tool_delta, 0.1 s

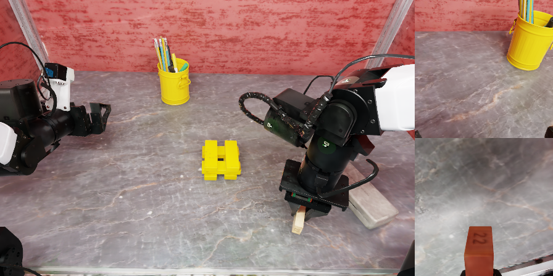R 179 421 263, 0 100 -2, 93 0 -36, 14. L -269 378 504, 22 30 93, 97 -11 -20, 90. Camera 495, 2 68 73, 100 -2 0

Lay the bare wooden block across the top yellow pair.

R521466485500501454486 L500500500500500500500
